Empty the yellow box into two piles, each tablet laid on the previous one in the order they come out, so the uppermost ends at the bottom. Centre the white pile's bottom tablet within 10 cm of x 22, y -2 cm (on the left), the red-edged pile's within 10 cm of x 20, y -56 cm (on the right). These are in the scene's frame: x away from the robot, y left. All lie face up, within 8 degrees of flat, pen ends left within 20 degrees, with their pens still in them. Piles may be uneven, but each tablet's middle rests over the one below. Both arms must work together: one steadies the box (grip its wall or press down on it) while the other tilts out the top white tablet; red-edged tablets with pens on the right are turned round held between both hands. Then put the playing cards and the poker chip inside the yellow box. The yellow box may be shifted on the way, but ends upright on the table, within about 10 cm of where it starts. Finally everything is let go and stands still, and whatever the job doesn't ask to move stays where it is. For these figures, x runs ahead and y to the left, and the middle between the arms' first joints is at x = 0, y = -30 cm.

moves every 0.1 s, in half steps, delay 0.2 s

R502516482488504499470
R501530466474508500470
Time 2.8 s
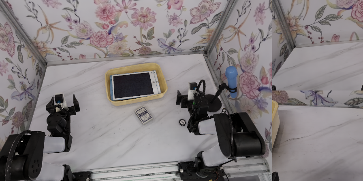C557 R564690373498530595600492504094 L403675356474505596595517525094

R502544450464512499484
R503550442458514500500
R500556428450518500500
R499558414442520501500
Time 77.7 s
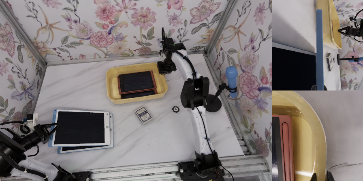C557 R534698410486597519598510520008 L399686324566528570536407503005

R495526490492494499540 L500508500496498504540
R495520492494492499540 L498510502497498506533
R488494503504490502531 L498506504497496506507
R485466513512490505524 L495526508497496508500
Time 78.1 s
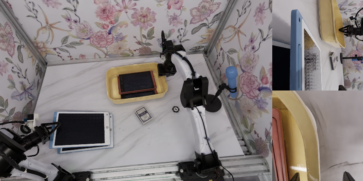C557 R536706407489599511598509517052 L399688324566531569541409503046

R485460515514490505510 L495546510497494512500
R489460513514492503500 L497562508497496514500
R489460513514494503500 L501568506495496514500
R493464511512498505500 L489554507494498524500
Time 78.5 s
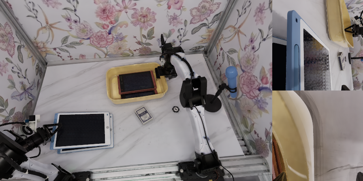C557 R536706407489599510598509519076 L399694323562537569548412504049

R495474508508500503500 L478542504491496531500
R496492502 L467530505493496540500
R496508498 L466522503494498544500
R498512496 L456510500495498536500
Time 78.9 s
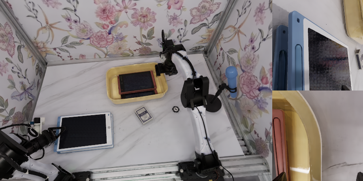C557 R535700409488598517597509521076 L398702323557547568559420506049

R498512496 L446504497494498528500
R498512496 L444472499492494521500
R498512496 L441440505494490520500
R498500496498500500500 L478432526495488516500
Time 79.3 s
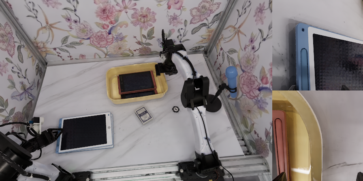C557 R535700409487598517597509521076 L392703322546560565575435508049

R498488496500502502500 L514440545493486511500
R498478496502502502500 L541454558492486503500
R498468498506502503500 L551464563490486501500
R498456498508502501500 L545468560490482501500
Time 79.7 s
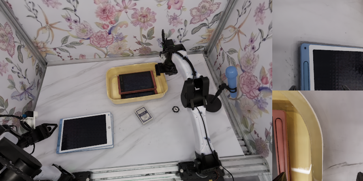C557 R535700409487598517597509521076 L392693327537566565584446507049

R496444500510502503500 L543468562492482503500
R496434506514502503500 L543468564494482505500
R494434503514504503500 L542466568495482508500
R494436503514504503500 L540462572497482510500
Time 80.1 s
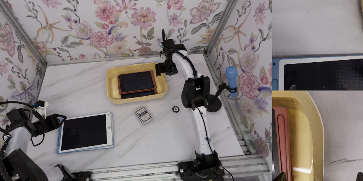C557 R535697408487598518597510521076 L403689335535571562586450509049

R490440503514504503500 L537456579501482510500
R486444503514504501500 L537454585505482512500
R484448503514504501500 L541458586507482511500
R488458503510504501500 L522472566505482506500
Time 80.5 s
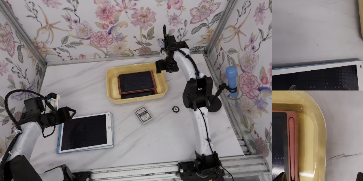C557 R534691408485596522597510520076 L413686343530576558589456510049

R486460505512506501500 L524476566503482506500
R481460506512506501500 L532476571503484506500
R475456508514508501500 L551472585505486508500
R469456507514508501500 L561472588505488508500
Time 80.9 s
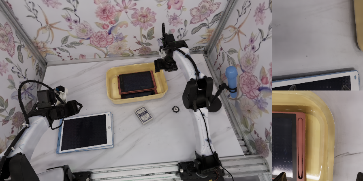C557 R532689408485596524598511519076 L420685350525579556592462512049

R467456507516508499500 L557474587505486508500
R469456509516508499500 L555476585505484508500
R469456511518508500500 L557480583503484508500
R471460512516510499500 L559484579501486508500
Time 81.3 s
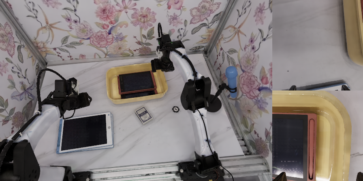C557 R526687407484595525598512519076 L431683360520581555595470510049

R471462512516510501500 L560486575499486508500
R471468512516510501500 L558490571499486508500
R471470514516508501500 L560492569497486508500
R471474514516508499500 L560494567497486508500
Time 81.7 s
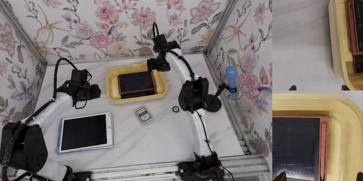C557 R521686407484595528598512517076 L442682370515583554597476510049

R477484512514508499500 L562498568497486510500
R483496513512506499500 L563500564495486510500
R489504513510506499500 L561502561495486512500
R497502516510506499500 L561506561495488510500
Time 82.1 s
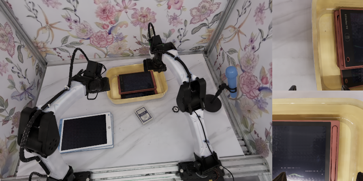C557 R516688406484594530598512516076 L453682381510585552598482510049

R501502516510504499500 L559510559495488510500
R505506514510504499500 L559514559495488510500
R503496514510504499500 L541514540495486508500
R505492516510504501500 L537528539497488506500
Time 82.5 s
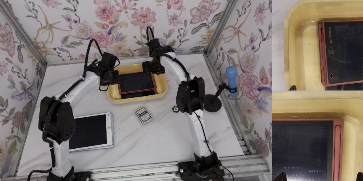C557 R516693406484594529598512516076 L464681391505586551599488509049

R504488518512502501500 L537540541498488504500
R509498517510502501500 L545544556502490500500
R509496513508502499500 L538542543502490500500
R509490515508504499500 L520548520500490500500
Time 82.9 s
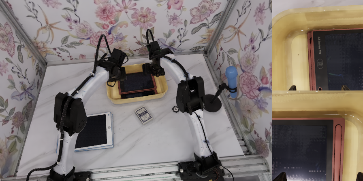C557 R516697406485595528598511515076 L470685398502587550599492510049

R507486517510502499500 L505544508500490498500
R509492515508502499500 L499544508500490496500
R509494513506502499500 L499544510502490496500
R509492511506502499500 L505532512504490494500
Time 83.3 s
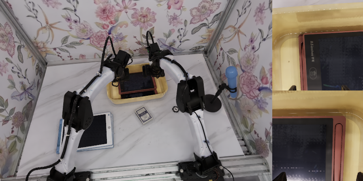C557 R516699406485595528598511516076 L472692398501588547599494509049

R509492511506502499500 L507526517507490493500
R509494511506502499500 L507522517507490493500
R509494511506502499500 L507524517507490493500
R509492513506502499500 L505522516506490495500
